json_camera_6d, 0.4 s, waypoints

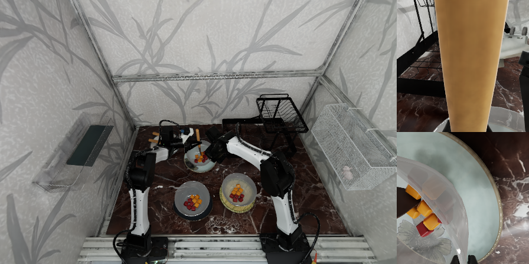R 71 149 955, -23 47 85, 75 64 -15, 7. L 5 52 961, 99 -8 15, 16 76 -63, 17. Camera 904, -4 -66 -75
{"right": {"position": [0.071, 0.149, 0.955], "rotation": [0.619, -0.607, 0.498, 0.751, 0.643, -0.149], "gripper": 0.007}, "left": {"position": [0.005, 0.052, 0.961], "rotation": [0.063, -0.649, -0.758, 0.160, 0.757, -0.634], "gripper": 0.017}}

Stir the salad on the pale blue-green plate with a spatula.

{"right": {"position": [0.071, 0.149, 0.955], "rotation": [0.619, -0.607, 0.498, 0.751, 0.643, -0.149], "gripper": 0.002}, "left": {"position": [0.023, 0.068, 0.953], "rotation": [0.024, -0.841, -0.541, 0.122, 0.540, -0.833], "gripper": 0.000}}
